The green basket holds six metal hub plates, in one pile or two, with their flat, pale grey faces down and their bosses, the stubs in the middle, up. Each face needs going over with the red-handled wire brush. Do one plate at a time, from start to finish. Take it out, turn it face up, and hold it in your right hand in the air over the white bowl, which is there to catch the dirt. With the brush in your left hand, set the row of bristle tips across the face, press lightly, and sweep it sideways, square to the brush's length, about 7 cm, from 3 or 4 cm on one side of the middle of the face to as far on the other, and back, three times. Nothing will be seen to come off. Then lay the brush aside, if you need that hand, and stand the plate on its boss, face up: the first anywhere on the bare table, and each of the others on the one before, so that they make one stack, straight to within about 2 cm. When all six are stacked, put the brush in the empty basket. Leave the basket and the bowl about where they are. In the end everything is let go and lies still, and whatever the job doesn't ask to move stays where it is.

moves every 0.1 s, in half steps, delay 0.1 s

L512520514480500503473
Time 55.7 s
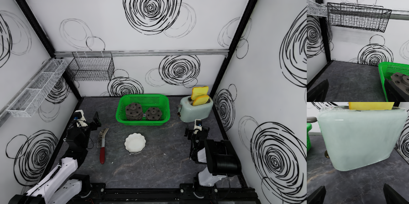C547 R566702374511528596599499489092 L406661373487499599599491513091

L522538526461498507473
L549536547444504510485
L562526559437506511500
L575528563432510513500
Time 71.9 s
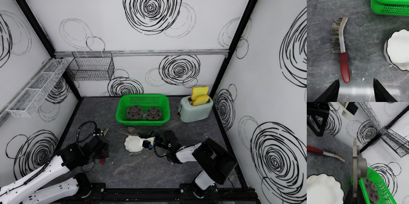C547 R478678346407502538530443576006 L425695329496582557599497511056

R511498500377500551495 L453592480500470506500
R511504500375500549495 L470552491502480504500
R511504500375498549495 L484524499503488503500
R511506500377498551495 L490506504504494501500
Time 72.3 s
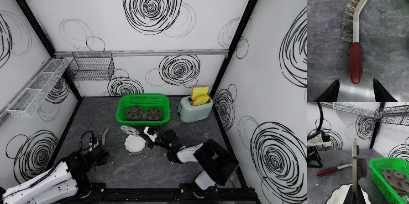C547 R478676346407501538538495592006 L420706326488583554597499522056

R511506500377498551495 L492506503504496504500
R511506497378500549495 L490508502
R511508497378498549495 L489508500503498506500
R514510497378498549495 L489508497
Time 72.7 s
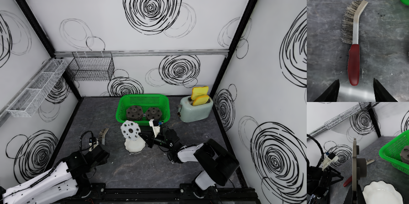C547 R479674346407500537529562573006 L420706327488582556597498524056

R514510497378500549495 L491506497
R515512495385500545495 L496502499
R515514495391500542495
R515514495416502533495
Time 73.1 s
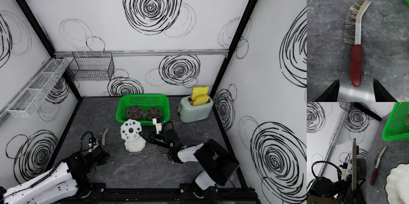C547 R479673346407500537511596526006 L419706327486581556597499525056

R516512498437502525495
R516512498461502515495
R514510500479504508495
R513510498490504504495
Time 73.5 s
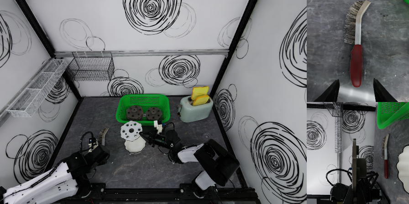C547 R480673347407500537501600502006 L419706327486581556597499525056

R511512497
R511514497
R511514497
R508514500
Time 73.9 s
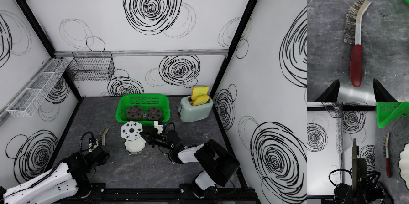C547 R481674346407500537499600499006 L419706327486581556597499524056

R506508503
R504502504
R502502504
R500506503
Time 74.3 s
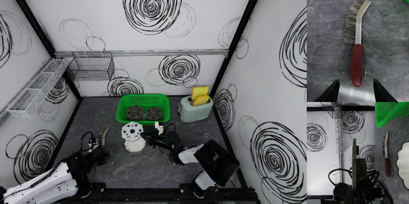C547 R481674346407499537499600499006 L419706327486581556597500524056

R500506503
R500508503
R499508501
R500508500
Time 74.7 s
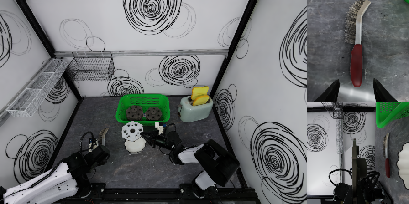C547 R481674346407499538499600499006 L419706327486582556597500524056

R500508500 L507508510500504497500
R500506500 L512516520503510494500
R499504501 L513530529506512494500
L515538536506512494500
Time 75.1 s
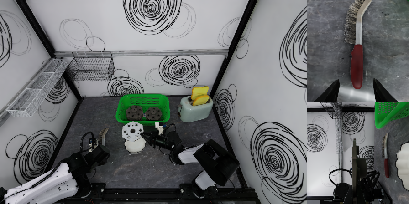C547 R482675346408500538499600499006 L419708328486581556597500524056

L516540538506512494500
L516536535504510493500
L518528531505510491500
L519522526505508491500
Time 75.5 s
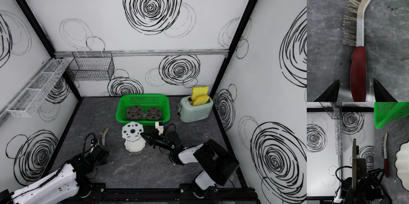C547 R482675346408500538500600499006 L417717331486581556597500523056

L516516524504508493500
L515514519503506494500
L512510517504504496500
L510510513501504496500
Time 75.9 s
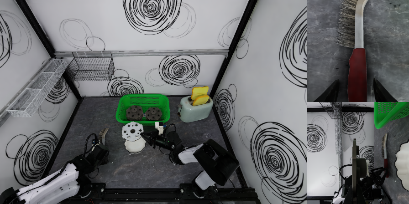C547 R482675346408500538500600499006 L417720333487581557598500522056

L506510508500504497500
L503512506499502499500
L504512504
L506508506
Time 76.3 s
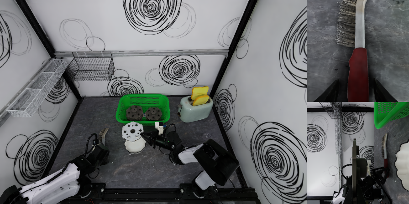C547 R482675346408500538500600499006 L417722332486582556597501522056

L507502507
L506502506
L506502506
L506502506
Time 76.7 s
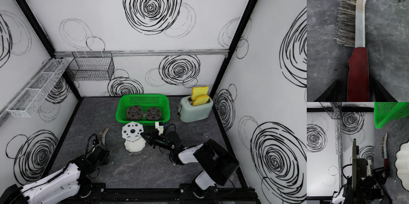C547 R482675346408500538500600499006 L417722333487582556597501522056

L506502506
L506502503
L504502501
L504502501
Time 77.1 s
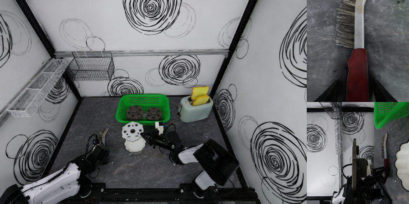C547 R482675346408500538500600499006 L417722333487581557598500522056

L504502501
L504502501499502499460
L504502501499500499460
L506502500497502497463
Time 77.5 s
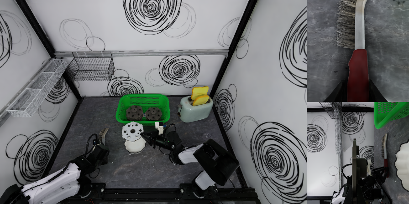C547 R482675346408500538500600499006 L417722334487581557598500522034

L503502497499502499470
L503502497499502499470
L501502496497502500470
L498490487496500502490
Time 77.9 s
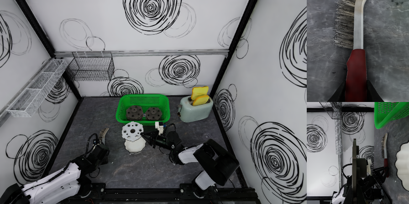C547 R481675346408500538500600499006 L417722334488581557598500522031

L492480479492498503490
L502446477493502499490
L512416479494502494490
L537390496508506466490
L553380512520506442490
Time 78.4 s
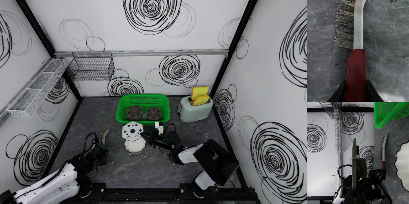C547 R481675346408500538500600499006 L420714331494584554598496517031

L555378514524508426490
L561374514527512423490
L567362514527518423490
L575350514531522422490
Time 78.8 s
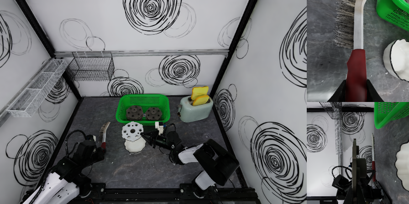C547 R481675346408500538500600499006 L427699332524574563589457516031

L578336514535522423490
L582322515539524421490
L582312512539524418490
L581304511539524416490
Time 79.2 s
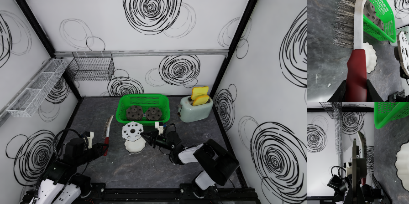C547 R481675346408500538500600499006 L437683333552556565570429506031

L581304500533530416490
L579306490531536416490
L573320476521542417490
L569336466512546421490
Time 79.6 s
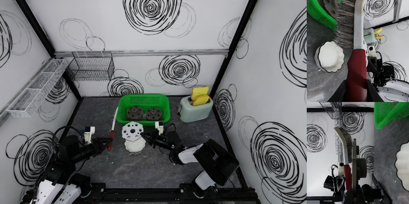C547 R481675346408500538500600499006 L448664332576529558538408496031

L558376459500548431490
L551412455487550441490
L539452465483540457490
L525472477487530471490
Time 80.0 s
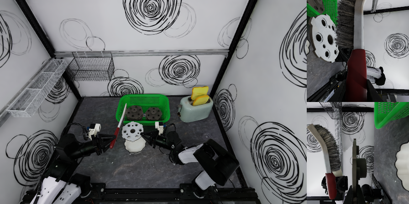C547 R481675346408500538500600499006 L456656328592510539509400503031

L512468484498518482490
L507460487510510487490
L503454491515504490490
L500456494517502491490
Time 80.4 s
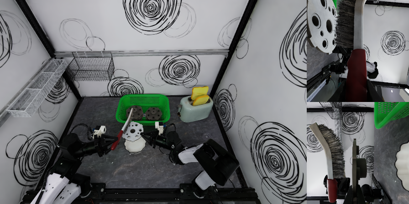C547 R481675346408500538500600499006 L458657326595508532504401511031

L500460494518502493490
L500462497517500494490
L500466497517500494490
L499472499513500495490
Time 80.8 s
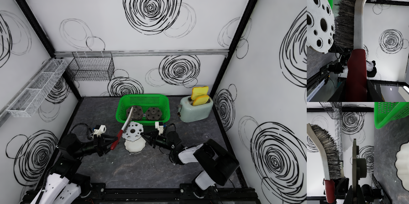C547 R481675346408500538500600499006 L458654326595505531502400508031

L499478499510500498490
L500486500
L500490500
L499492501
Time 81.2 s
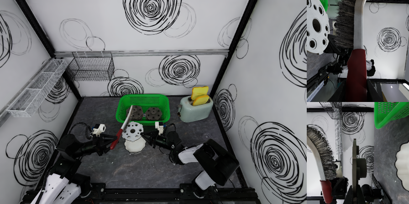C547 R481675346408500538500600499006 L458653326595503531501400504031

L499494501
hold
hold
hold
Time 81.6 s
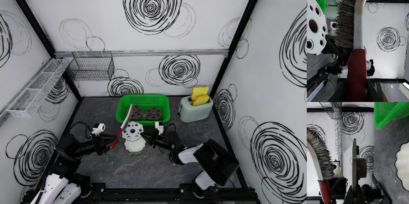C547 R481675346408500538500600499006 L458651325595502531501400503031

L500504500
L500504500
hold
hold
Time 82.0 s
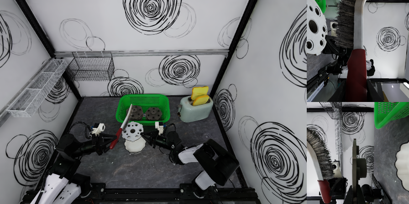C547 R481675346408500538500600499006 L458652326595502531502400503031

hold
hold
hold
hold
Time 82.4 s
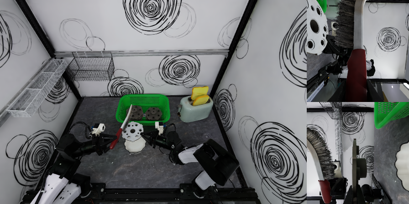C547 R481675346408500538500600499006 L458652326595503531502400503031

hold
L497526503497498500490
L494552506
L493582507490496502490
L493602507483496503490
L496578502487498502490
L494562500482496502490
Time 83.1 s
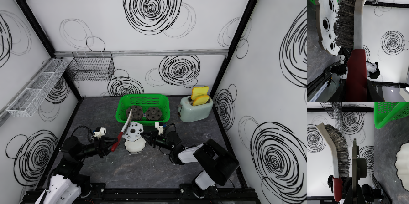C547 R481675346408500538500600499006 L457663327594506533503401510031

L492558500472496501490
R501494499 L494548506476494502490
R501494499 L497544509479494502490
R500492497 L527540498482502502490
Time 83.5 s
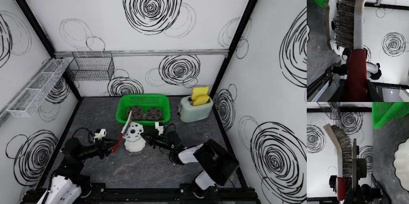C547 R481676346408502538501600498006 L456665327594507534503401511031

R501492499 L554538490484508502490
R501492499 L575540480485516505490
R500490497 L579542476485518505490
R500490497 L549540489485510505490
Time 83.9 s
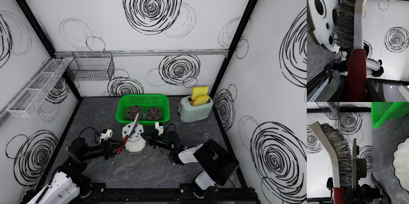C547 R481676346408502538501600497006 L465666324596507526505401510031

R500488497 L534542488482508507490
R500488497 L527544484478508509490
R500488497 L508548483473508511490
R500488497 L491552486471504511490
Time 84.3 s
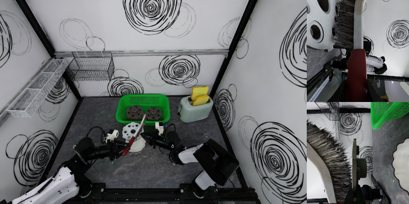C547 R482676347408502539501600497006 L472666322598507521506400508031

R500488497 L460550492470498508490
R500488497 L439548497469494506490
R500490500 L425548512470484505490
R500494500 L424546516473482502490
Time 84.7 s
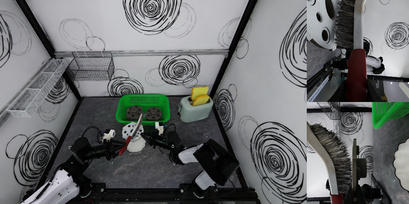C547 R482675346408501538500600498006 L463664324596506527504401509031

L441546515476484502490
L455544515479486502490
L487544507482494502490
L509542503482498502490
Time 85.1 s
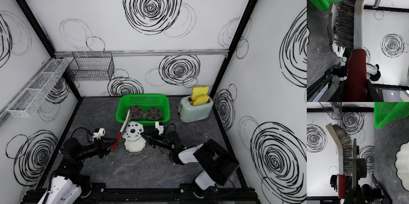C547 R482675346408500538499600499006 L455664328593506537502400510031

L541540492484506502490
L562538484486514503490
L576540476485520505490
L576542476485520505490
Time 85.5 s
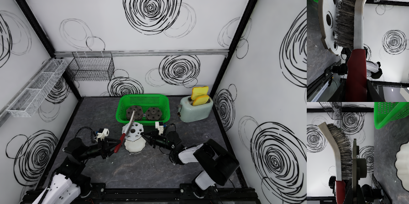C547 R482675346408500538500600499006 L463665325596506528504400509031

L551538485485510505490
L536540485480510506490
R500496500 L528544482476510508490
L511548486473508508490
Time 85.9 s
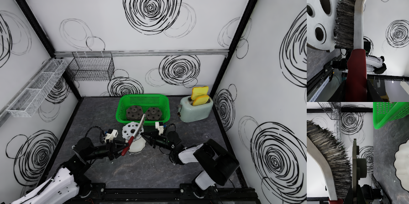C547 R482675347408501539500600498006 L471665322598506521505400507031

L491552486471504511490
R500496500 L460550492469498509490
R500496500 L438550499468492508490
L425550512469484506490
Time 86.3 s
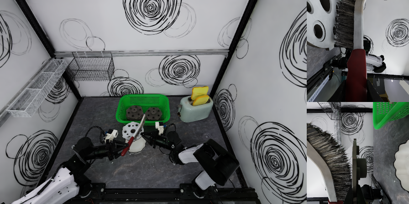C547 R482675347408501539500600498006 L468665322598506521505400508031

L425546517473482502490
L441546515476484502490
L455544515479486502490
L487544505479494502490
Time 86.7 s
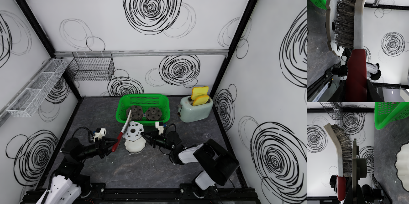C547 R482675347408500539499600499006 L455664328593506537502400509031

L510542501482498502490
L541540492484508502490
L562540484484514502490
L577540477483520503490
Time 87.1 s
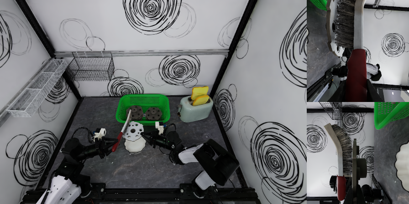C547 R482675347408500539500600499006 L460664326595506532503400509031

L577540474485520505490
L551538485485510505490
L534540488483508506490
R500494500 L527544484478508509490
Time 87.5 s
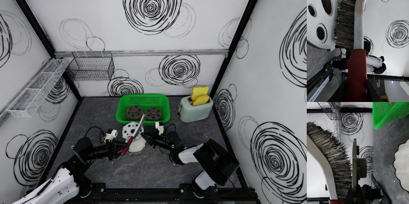C547 R482676347408501539500600498006 L470666322597507521505400508031

R500494500 L510548484475506509490
R500494500 L491552486471504511490
R500494500 L460550495470498508490
R500494500 L439548500470492508490
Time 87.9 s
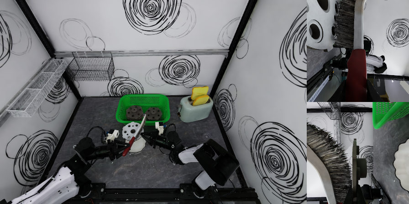C547 R482676346408501538500600498006 L471665322598507520505400508031

R500496500 L425546512473484505490
L424544516475482503490
L441544515477486501490
L456542514480488500490
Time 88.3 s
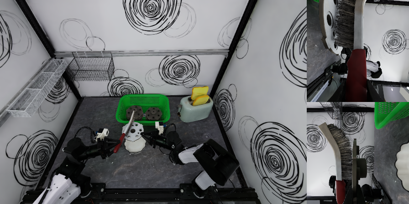C547 R482675346408500538499600499006 L457664327594506534503400509031

L487536502486498500490
L504530496490502502490
L515504490493506502490
L517476488494506500490
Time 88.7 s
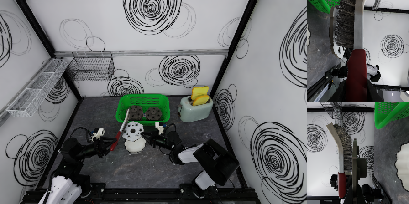C547 R482675346408500538499600499006 L455664328593506536503400509031

L515444490500506500490
R501504501 L513418493508506497490
R500506500 L508442497506504497490
R500506500 L504480501
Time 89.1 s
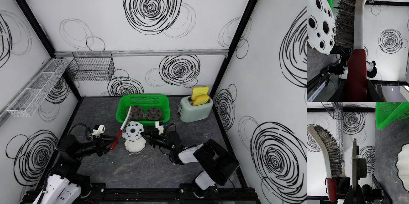C547 R482674346408499538499600500006 L457652326595503532502400503031

R500506500 L503510503494500500490
R500506500 L503514503493500502490
R500506500 L503512500494500500490
R500506500 L501512501494500500490
